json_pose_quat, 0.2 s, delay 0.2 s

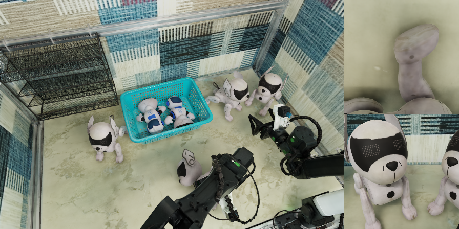R 373 -308 136, 100 4 -9, 3 -100 -6, 92. L 193 -24 59, 15 1 -99, -9 100 0, 91. Camera 35 182 823, 54 -19 -82, -32 -95 1
{"right": {"position": [0.373, -0.308, 0.136], "rotation": [0.031, -0.739, 0.007, -0.673], "gripper": 0.092}, "left": {"position": [0.193, -0.024, 0.059], "rotation": [0.075, -0.042, 0.996, 0.004], "gripper": 0.091}}

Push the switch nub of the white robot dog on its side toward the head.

{"right": {"position": [0.373, -0.308, 0.137], "rotation": [0.031, -0.738, 0.007, -0.674]}, "left": {"position": [0.200, -0.021, 0.061], "rotation": [0.079, -0.035, 0.996, 0.002], "gripper": 0.070}}
